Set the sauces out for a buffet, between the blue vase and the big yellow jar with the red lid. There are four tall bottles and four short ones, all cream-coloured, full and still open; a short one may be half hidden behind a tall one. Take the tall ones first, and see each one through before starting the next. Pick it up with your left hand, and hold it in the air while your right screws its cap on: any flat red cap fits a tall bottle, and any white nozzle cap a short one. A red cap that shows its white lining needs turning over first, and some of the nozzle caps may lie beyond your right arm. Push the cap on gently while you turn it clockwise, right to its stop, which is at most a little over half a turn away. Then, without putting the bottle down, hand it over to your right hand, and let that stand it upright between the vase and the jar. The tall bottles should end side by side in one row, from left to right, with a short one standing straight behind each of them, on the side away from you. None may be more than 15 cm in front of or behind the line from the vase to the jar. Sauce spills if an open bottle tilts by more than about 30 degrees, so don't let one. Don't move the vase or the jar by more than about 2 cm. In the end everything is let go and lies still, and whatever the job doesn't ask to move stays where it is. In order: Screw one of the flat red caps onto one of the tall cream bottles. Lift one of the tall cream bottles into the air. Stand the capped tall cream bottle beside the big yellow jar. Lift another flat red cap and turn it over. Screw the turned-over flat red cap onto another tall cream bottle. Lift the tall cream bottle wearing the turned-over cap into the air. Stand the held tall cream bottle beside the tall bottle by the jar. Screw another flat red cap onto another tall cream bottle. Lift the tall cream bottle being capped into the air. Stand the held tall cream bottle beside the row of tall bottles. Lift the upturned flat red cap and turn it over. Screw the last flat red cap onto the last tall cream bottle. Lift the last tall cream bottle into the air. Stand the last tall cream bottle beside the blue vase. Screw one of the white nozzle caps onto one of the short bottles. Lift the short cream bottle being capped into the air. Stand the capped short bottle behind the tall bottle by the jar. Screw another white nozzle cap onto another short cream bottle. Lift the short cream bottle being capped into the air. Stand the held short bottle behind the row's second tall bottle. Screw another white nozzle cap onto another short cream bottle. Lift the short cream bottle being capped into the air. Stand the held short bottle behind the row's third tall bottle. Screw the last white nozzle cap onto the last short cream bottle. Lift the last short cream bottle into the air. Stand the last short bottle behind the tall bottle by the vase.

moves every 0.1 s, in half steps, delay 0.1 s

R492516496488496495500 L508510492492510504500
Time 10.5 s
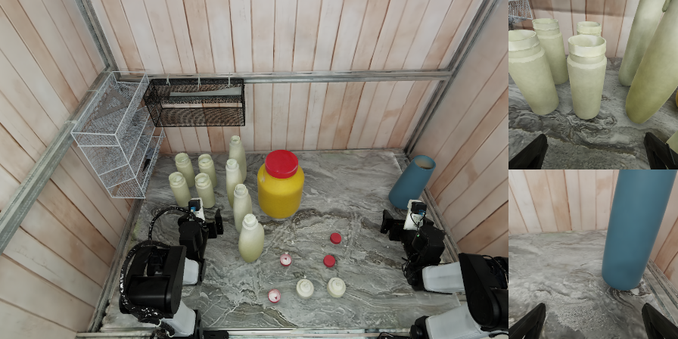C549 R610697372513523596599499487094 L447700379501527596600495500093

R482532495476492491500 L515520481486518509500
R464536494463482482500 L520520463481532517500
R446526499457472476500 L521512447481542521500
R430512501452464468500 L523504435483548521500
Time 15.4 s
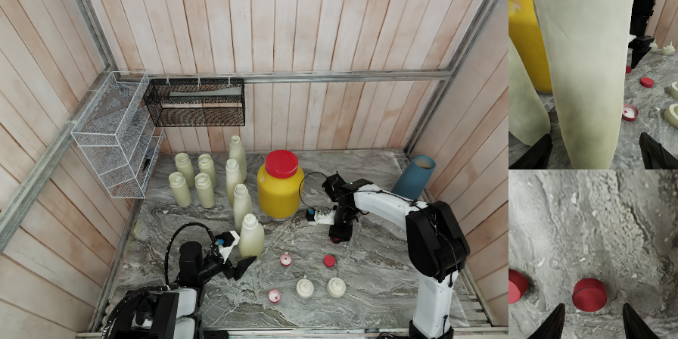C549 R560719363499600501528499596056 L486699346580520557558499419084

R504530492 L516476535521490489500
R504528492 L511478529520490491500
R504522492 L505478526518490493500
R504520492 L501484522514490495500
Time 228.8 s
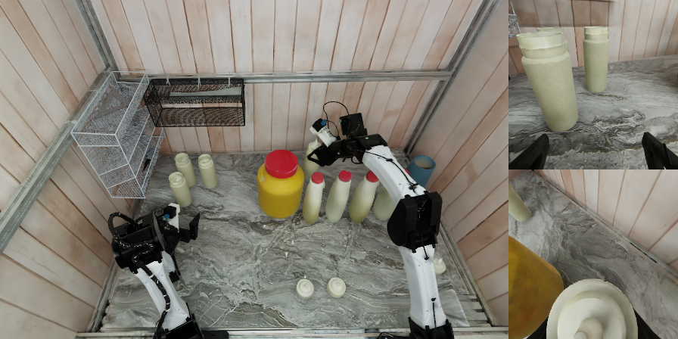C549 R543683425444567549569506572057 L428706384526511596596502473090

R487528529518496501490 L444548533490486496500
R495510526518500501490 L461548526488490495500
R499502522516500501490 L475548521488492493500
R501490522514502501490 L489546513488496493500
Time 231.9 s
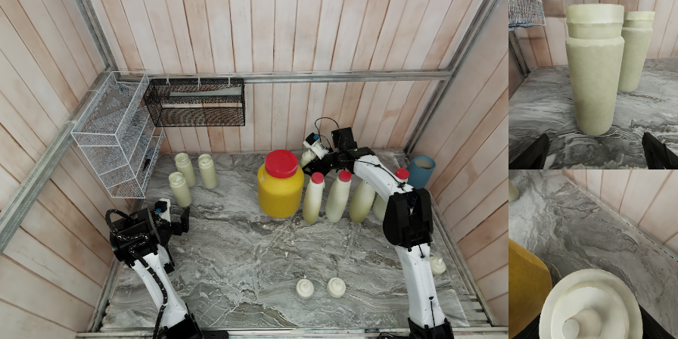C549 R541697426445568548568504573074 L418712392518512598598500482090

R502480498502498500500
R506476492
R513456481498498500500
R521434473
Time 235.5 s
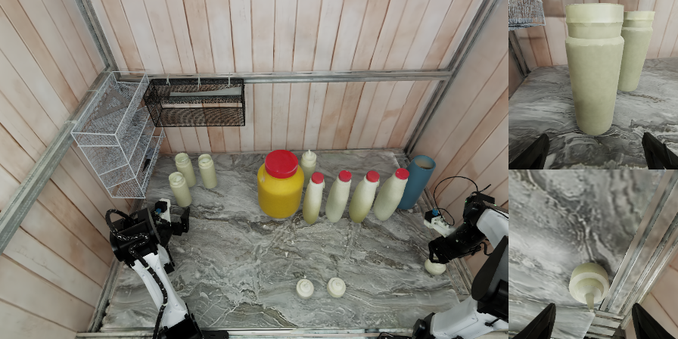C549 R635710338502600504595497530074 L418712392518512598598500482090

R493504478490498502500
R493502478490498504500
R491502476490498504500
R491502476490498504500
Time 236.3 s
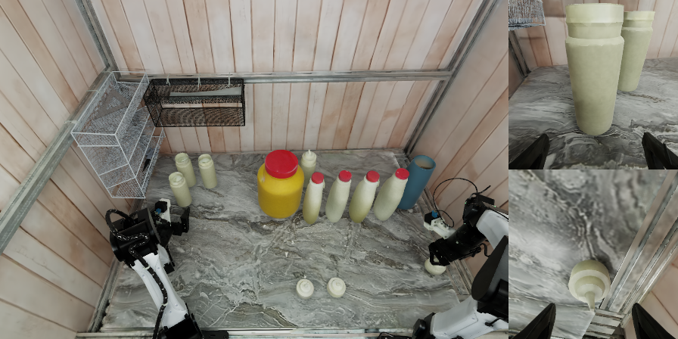C549 R635710337501600502595498531074 L418712392518512598598500482090

R498500496
hold
hold
hold
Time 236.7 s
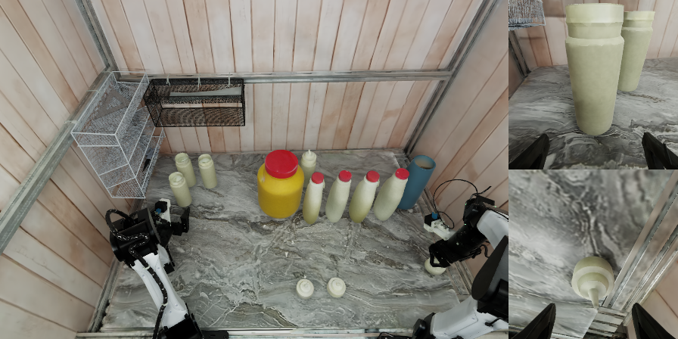C549 R635710335500600500595500531074 L418712392518512598598500482090

hold
R500504504 L500498508
R502508506502500498500 L499496516504498500500
R504522504 L502496536506498498500
R504534504504502496500 L503494554510496498500
R506542504506502496500 L507486570514498499500
R508544506506502496500 L507482572516498499500
R510536510506502496500 L505482562514498499500
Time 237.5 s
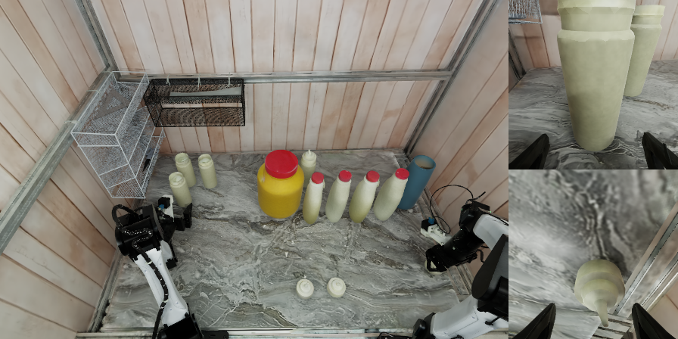C549 R633717333499600499595501530074 L419714400518510598598500482090

R511530512506502496500 L502482552514498499500
R509520514506500496500 L502484538510498500500
R509514512 L501484528510498500500
R508506510 L499482520508498500500
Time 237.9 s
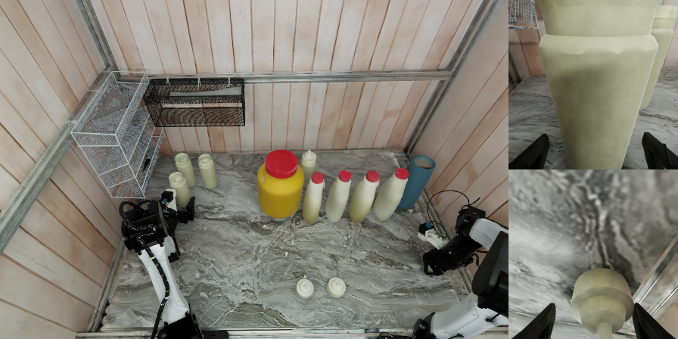C549 R633721333499600499595501530074 L420714406518506598598500482090

R506504510 L499482514506500500500
R506502508 L499482512506500502500
R506500508 L499482512506500502500
R506500508 L499484512506500502500
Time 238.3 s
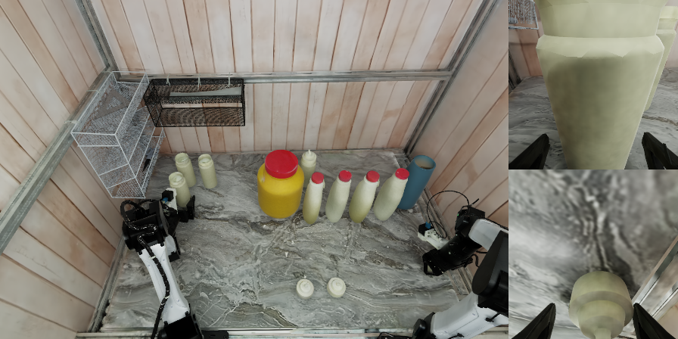C549 R634721333500600499595500530074 L420714406518506598598500482090

R506500508 L498484510506500502500
R506500506 L500486508
R504500504 L502492504
L502492504
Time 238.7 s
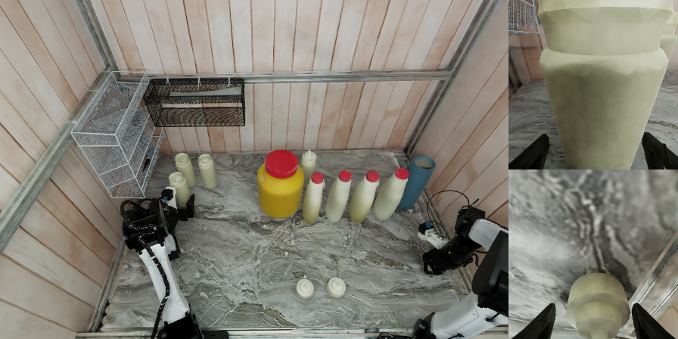C549 R634721334501600501595499530074 L420712407518505598598500482090

L500494502
L498494500
L498496500
hold
L498496500
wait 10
R500500500498500502460 L500496500502500500460
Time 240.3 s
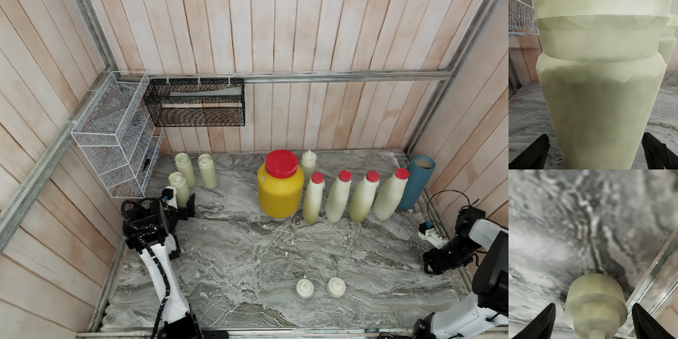C549 R634721334501600501595499530074 L420712408518504598598500482090

R500500500498500502460 L500498500502500500460
R500500500498500502460 L500498500502500500460
R498498502500500500460 L500496500502500500460
R500498502500500500460 L500498500502500500460
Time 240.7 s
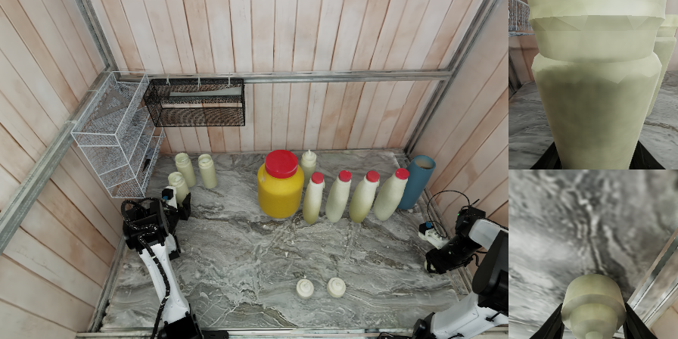C549 R634721334501600501595499530054 L420712408518504598598500482057

R500498502500500500460 L500498500502500500460
R496488496496500502490 L502480500
R491476488494500504490 L502464500
R489448488494500504490 L506432500504502502490
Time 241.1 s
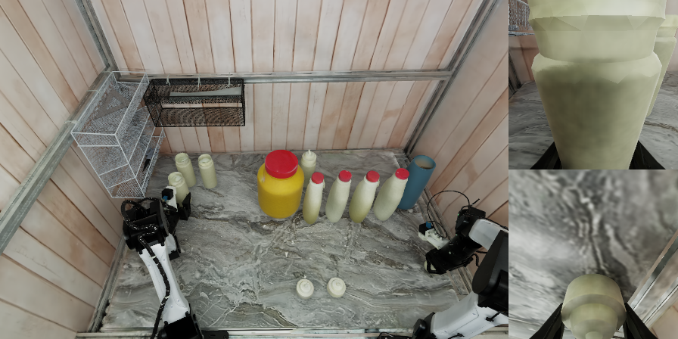C549 R634721334500600499595500530054 L420712408518504598598500482057

R492422490496500504490 L512400497506504504490
R486398501500488500490 L543386480508512506490
R476386507502476500490 L572396462508518506490
R452394506500456500490 L615442438498528502490
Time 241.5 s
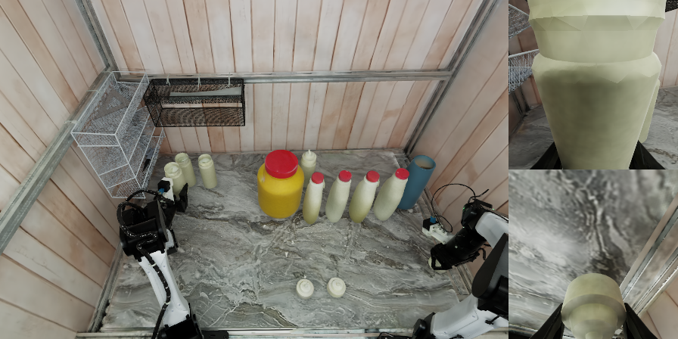C549 R634709334499600498594502533054 L423692406519494598598506481057

R430406507496440502490 L643476425490534502490
R416418502494432504490 L658492416488540503490
R416420500496428504490 L660492412492542504490
R416422500498428504490 L658496408494546508490
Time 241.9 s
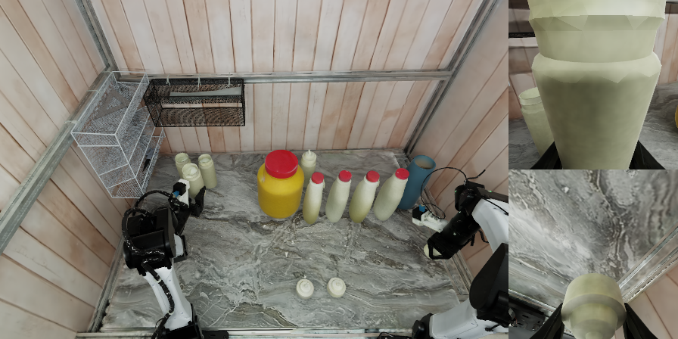C549 R623696338499600496579504561054 L447686394537495593593506463057

R414424500500426504490 L656500404496548510490
R410430502502426506490 L653516401497554512490
R408436502504426506490 L651534397495556512490
R406442505504424506490 L647548401491558512490
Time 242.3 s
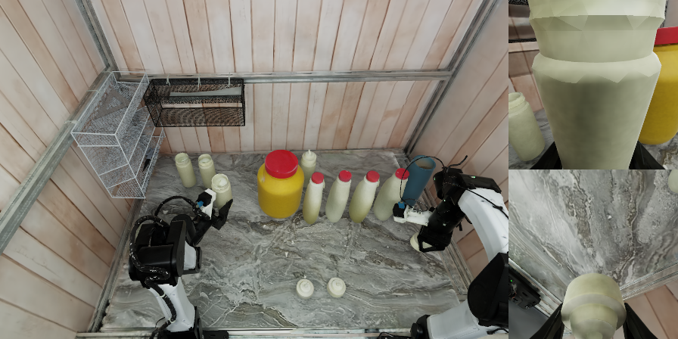C549 R610687340499600495550505586054 L472687380561497579579509440057

R404444507506424508490 L644550407489556513490
R404444509506424508490 L644542411493556512490
R404448509504424508490 L646544409491554512490
R404452509504424506490 L648550405489554513490
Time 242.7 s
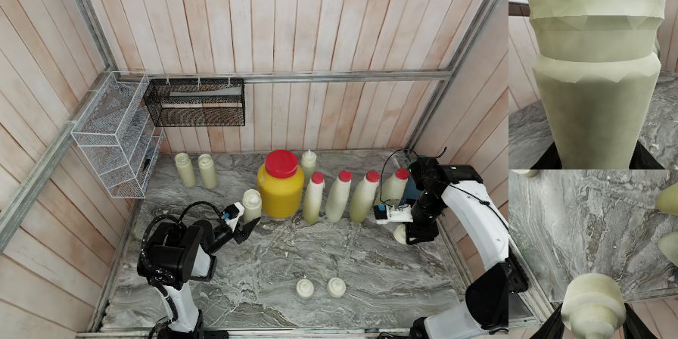C549 R597679343500600498518502598054 L493689368579500561560512421057

R402456507504424506490 L648552407489554515490
R402452505508426508490 L636554417489548515490
R402448505512426509490 L627552428489544517490
R402446505515428511490 L607552437489536517490
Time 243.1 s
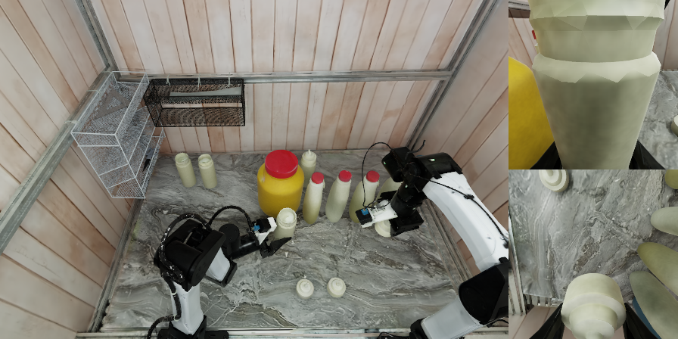C549 R580671346498600504474496596054 L520693352595503531531513406057

R402448505517428511490 L593552441489530517490
R398458503514428509490 L572548451489524515490
R396466501512428505490 L556546459489518515490
R392478497510428502490 L535538472491512512490
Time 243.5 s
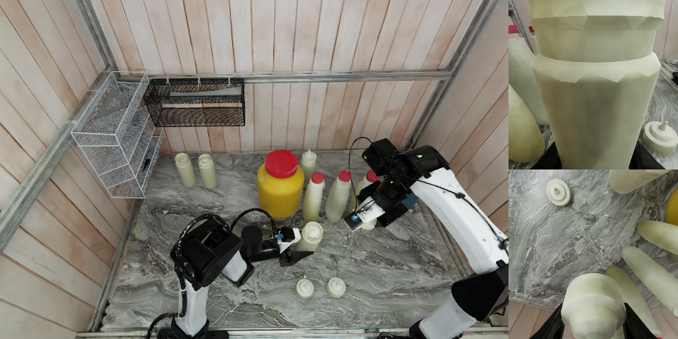C549 R567664347494599510445488583054 L533695344598505517516513402057

R390486495510428500490 L523534481493508512490
R395494487508432498490 L512532489493504512490
R403498483508436498490 L506532492493502512490
R423506478506448496490 L504532494493500512490
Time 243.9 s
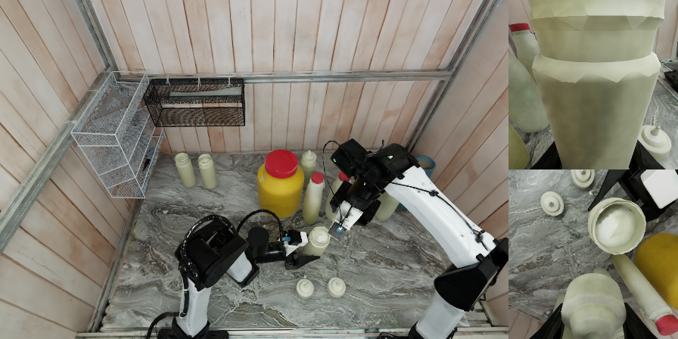C549 R547663347490599511417486553054 L537696341599506513512513402057

R439512477504458496490 L502530494492500510490
R465512484504474496490 L502530494492502510490
R482510491502484496490 L500530494492502510490
R492506496502492498490 L500528496494502510490
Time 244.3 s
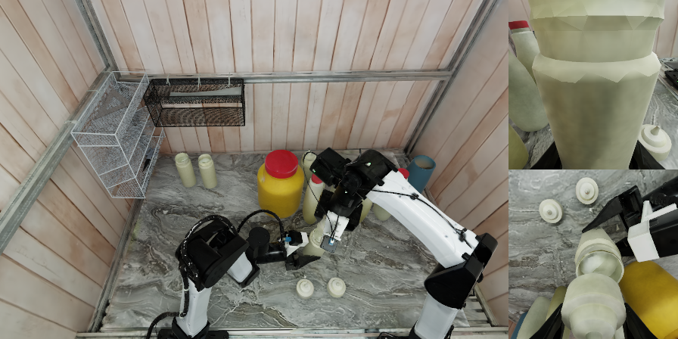C549 R541665343491599509409488539054 L537697341599507513512512401057

R494506498 L502522496494502508490
R494506498 L502512496
R494506498 L502506498
R494504498
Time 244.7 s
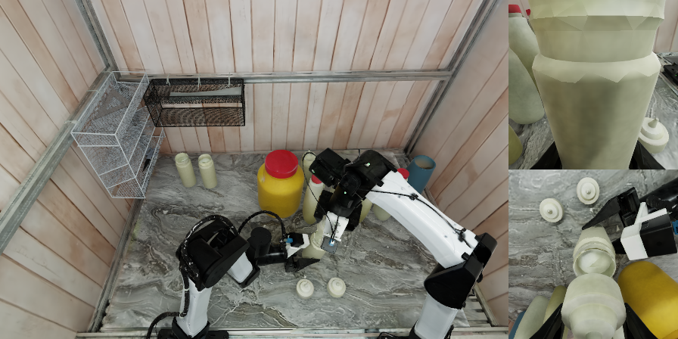C549 R541666343491599508408489537054 L537700341599512512511510401057

R494504500
R494502502 L500496502
R496502502
hold
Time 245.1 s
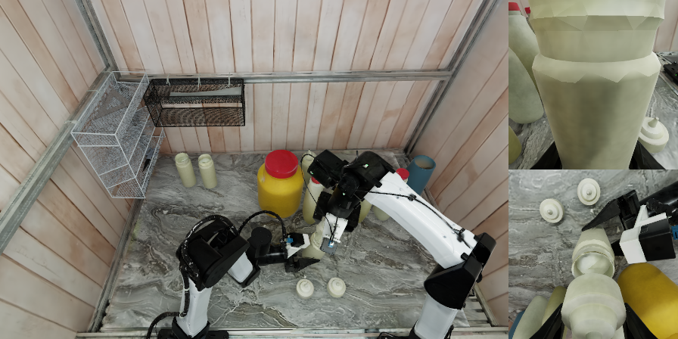C549 R540666343491599509408489536054 L537700341599512512511510401057

hold
hold
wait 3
R498502490
R495510480
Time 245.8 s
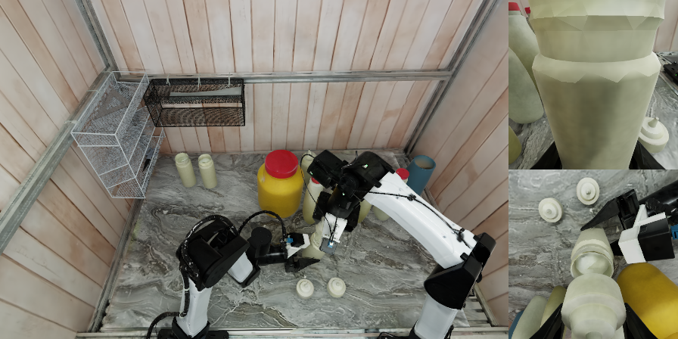C549 R540666343491599509407489536054 L537700341599512512511510401057

R493518478
R495516484
R498510496508504506490
R500510502508506506490
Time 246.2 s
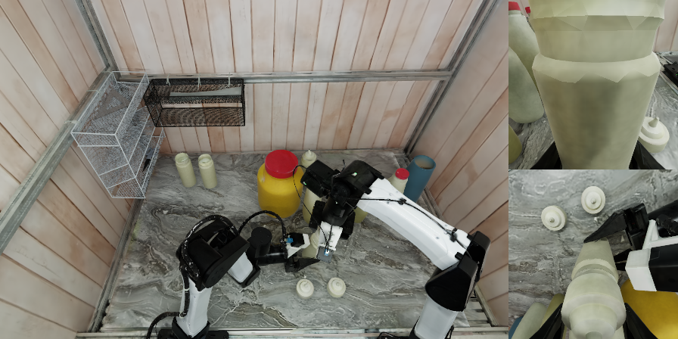C549 R538673340494600506406492535054 L537700341598512512511510401057

R500516502506506506490
R500518504506504506490
R502514502504504506490
R502514502502504504490 L500496500
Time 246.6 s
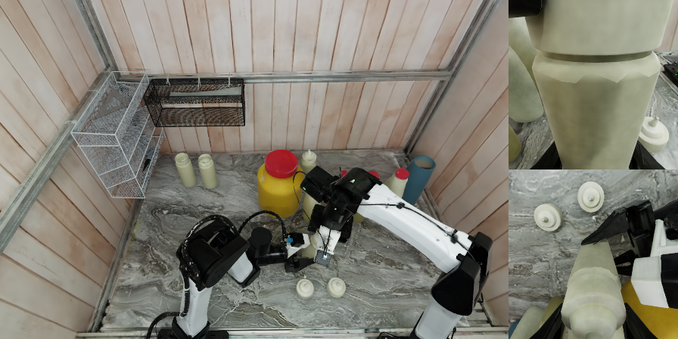C549 R538677340493599509407490535054 L537701341598513512511509401057

R502518502 L500492500
R502520504 L500490500
R504524504 L500488500
R506524504 L500486500
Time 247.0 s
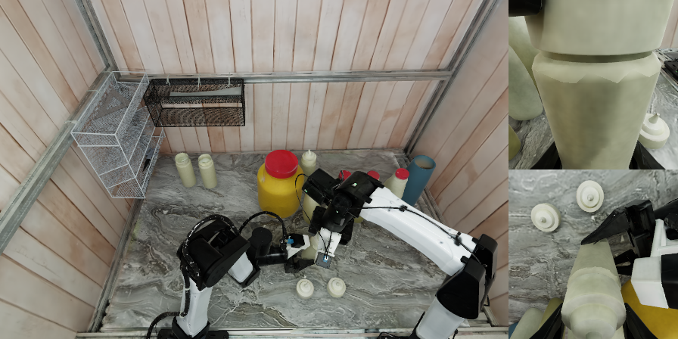C549 R538678340492599509407489535054 L537702341598514512511510401057

R506522504494550504490 L502484502502500494490
R506518504488596507490 L502480502504500494490
R506516504484634511490 L504480502504500492490
R506514504483656513490 L504480502504500494490
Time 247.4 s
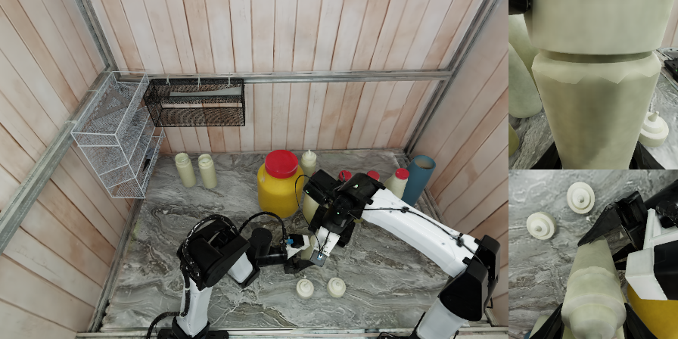C549 R538679340490599510422486561054 L537703341598515512511509401057

R504512502481666515490 L502480502504500494490
R504510504481670515490 L504482502504500494490
R504508504481672515490 L504482500506500494490
R504508504481676515490 L504484500506502494490
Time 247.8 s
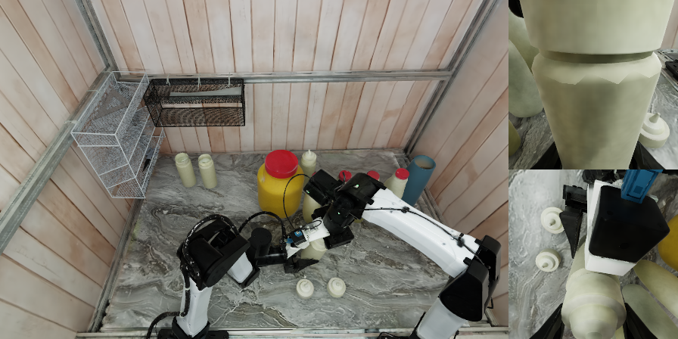C549 R539678340490599509486489599054 L537702341598514513512508401057

R504508506481678515490 L504486498506502496490
R502510510483680515490 L502486500504502496490
R503510512483682515490 L502488500
R500500500500500500490 L502488510508496498490
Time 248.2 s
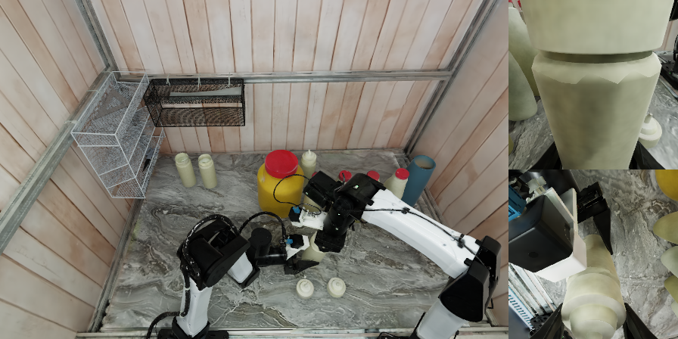C549 R539678335493600505542499591054 L537702337599513504503505400057

R500500500500500500490 L499488530512484497490
R500498506 L498488534512480497490
R502498500498508500490 L499490522508488498490
R502500500496512500490 L499490516506492498490
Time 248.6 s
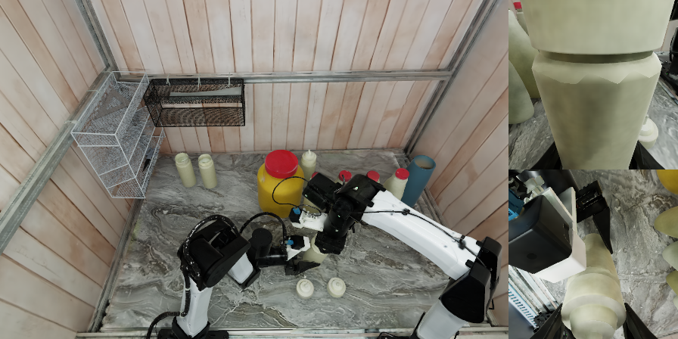C549 R539678336493600507539496592054 L537701338599513508507507401057

R502500498496512502490 L499492512504494498490
R502502498494514502490 L498494510
R502502496494516502490 L498494508
R502502496492516502490 L498496506
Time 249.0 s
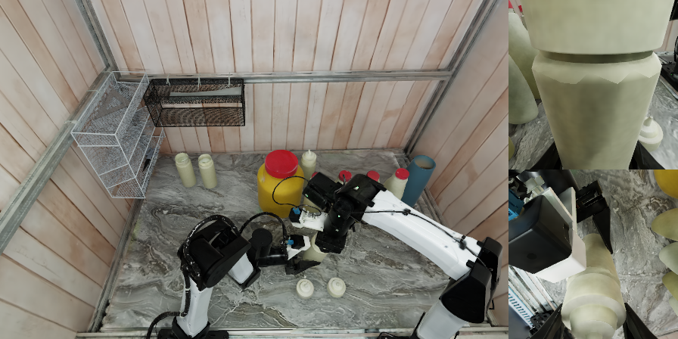C549 R539677337493599508537495593054 L538701339599512510509509401057

R502504494492516502490 L498496506
R502504494492516502490 L500496504
R500504494492516502490 L500496504
R500504494492516502490 L500496504
R496488500498516508490 L488546495485498515490
R492470504505518514490 L477598483467498532490
R492472504503518514516 L477598483467498532490
R492472504503518514516 L479594483467498530490
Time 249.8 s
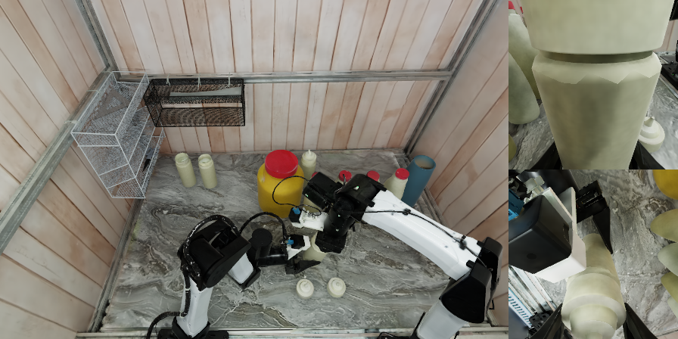C549 R539677337493599508537495593054 L538701339599512511509509401057

R492472504503518514515 L479594483467498530490
R494474502503512512500 L482594467467506530490
R496474498500508510500 L484596461465510530490
R498476496500504508500 L484596459465510530490
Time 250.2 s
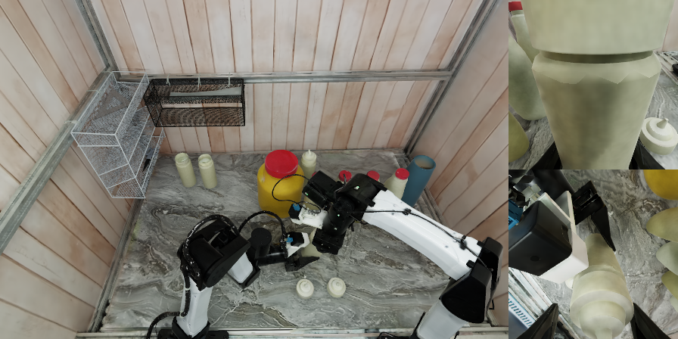C549 R538676338491599511544494590069 L537701343598512517516511402057

R505470486494500506524 L488574461467512520490
R513464473488496503524 L490552464470514507490
R507438480491472514513 L495526470476514497490
R501420488493450524500 L497500474481516487490
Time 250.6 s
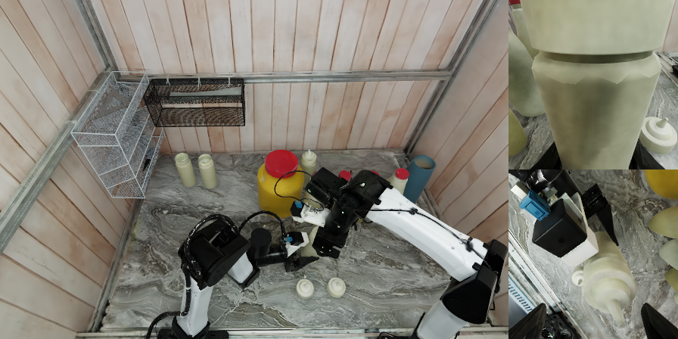C549 R538671336488599507543498590092 L536701343598512517517507402057

R498434504498430536500 L501492472487516489490
R496454510500418542500 L503494472492518492490
R493490514502410544500 L503512470492516500490
R483504517504406550500 L503522472490516504490
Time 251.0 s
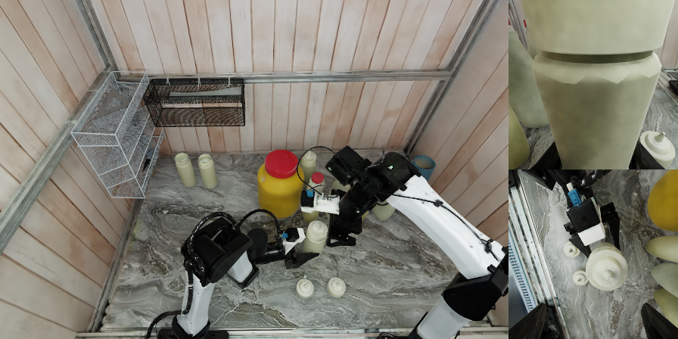C549 R540660338469595501519505598093 L536696344599502517517505401057

R473520521509408560500 L503528474490514506490
R467538526509412566500 L503530474490514508490
R461574526507428560500 L503532474492514508490
R453596528507442554500 L503532474492514508490
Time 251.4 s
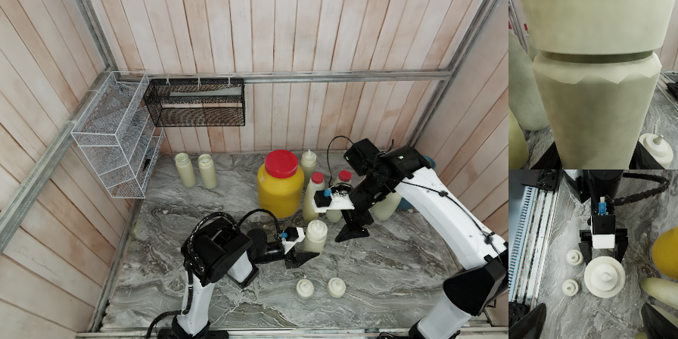C549 R540661340447584488481503598093 L536695343599501516516504401057

R455602512502460538500 L503532476492512508490
R460596504501472526500 L501526482492508508490
R470576495499482516500 L499520488494506506490
R478562493496490510500 L498518494494502506490
